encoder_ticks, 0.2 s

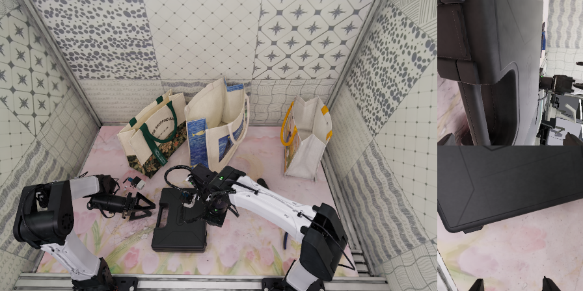R joints 53 92 80 -69 -3 -21, 188 -46 148, 4 16 -99, 96 -28 -1, 45. L joints 9 102 50 -59 64 27, 236 190 84, -2 -92 -39, -6 -39 92, 84. Camera -112 -74 885, 63 2 -77, 1 -100 -1
2651,3092,2956,1267,2018,1806,45,2153,3206,2612,1375,2774,2352,84

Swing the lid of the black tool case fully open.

2710,3132,2985,1286,2004,1804,45,2152,3171,2629,1334,2763,2310,85
